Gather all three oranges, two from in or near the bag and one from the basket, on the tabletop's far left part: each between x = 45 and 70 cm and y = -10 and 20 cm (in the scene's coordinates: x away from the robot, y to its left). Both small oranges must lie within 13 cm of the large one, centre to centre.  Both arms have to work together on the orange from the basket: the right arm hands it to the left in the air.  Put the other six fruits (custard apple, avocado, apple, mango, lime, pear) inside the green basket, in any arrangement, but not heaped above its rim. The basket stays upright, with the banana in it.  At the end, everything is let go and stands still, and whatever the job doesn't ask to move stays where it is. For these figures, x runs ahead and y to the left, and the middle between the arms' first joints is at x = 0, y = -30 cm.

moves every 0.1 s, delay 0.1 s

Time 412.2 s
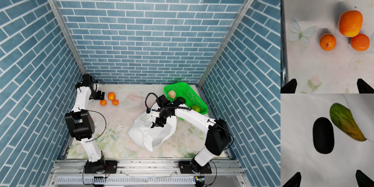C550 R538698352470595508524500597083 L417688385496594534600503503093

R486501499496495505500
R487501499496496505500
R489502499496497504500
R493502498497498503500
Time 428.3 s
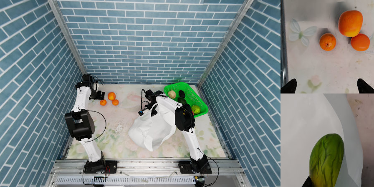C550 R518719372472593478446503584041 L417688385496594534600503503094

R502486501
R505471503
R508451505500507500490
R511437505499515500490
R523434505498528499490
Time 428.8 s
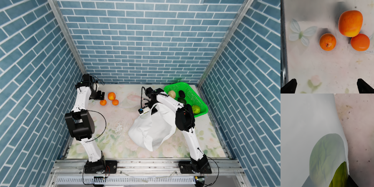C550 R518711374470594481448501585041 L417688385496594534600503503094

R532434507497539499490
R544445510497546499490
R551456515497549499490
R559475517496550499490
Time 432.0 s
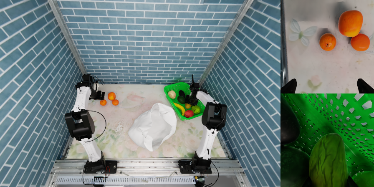C550 R617716397511594532591503460041 L417688385496594534600503503094

hold
hold
hold
hold
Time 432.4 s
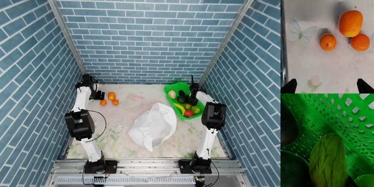C550 R618717398511594532591503460041 L417688385496594534600503503094

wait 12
R500498500500500500518
R500498500500500500518
R500498500500500500516
R500497500
R500483499
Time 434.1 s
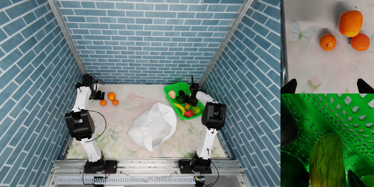C550 R618717397511594531591503460058 L417688385496594534600503503094

R499469497
R498445496
R497424497503500499500
R497414495504500499500
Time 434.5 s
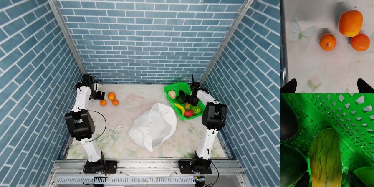C550 R617711396511595529591502459058 L417688385496594534600503503094

R496417491
R495436486499500500536
R494452485497500501536
R494475486496500501519
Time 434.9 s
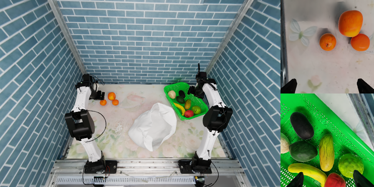C550 R618685397512593535591504459084 L417688385496594534600503503094

R494490490496500501500
R495501494496500501500
R495501498
R496499502
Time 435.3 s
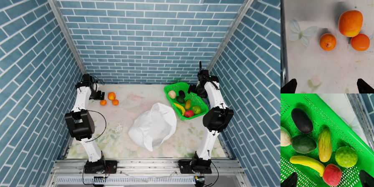C550 R617681393512594532591502459093 L417688385496594534600503503094

R496499504
R496499504
R497502503
R499504502
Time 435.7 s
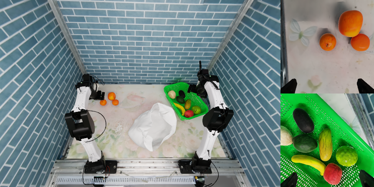C550 R616680393511594532591503459093 L417688385496594534600503503094

R500504502
R501504501
R501502501
hold
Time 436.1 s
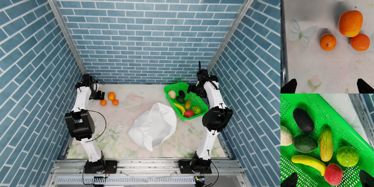C550 R616681394511594532591503459093 L417688385496594534600503503094

hold
hold
hold
hold
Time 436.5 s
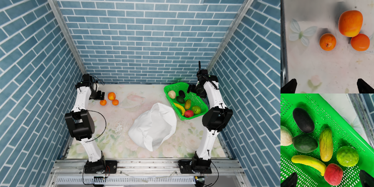C550 R616681394511594532591503459093 L417688385496594534600503503094

hold
hold
hold
hold
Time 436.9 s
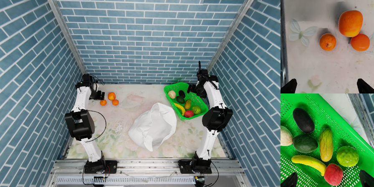C550 R616681394511594532591503459093 L417688385496594534600503503094

hold
hold
hold
hold
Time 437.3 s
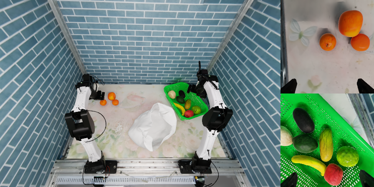C550 R616681394511594532591503459093 L417688385496594534600503503094

done
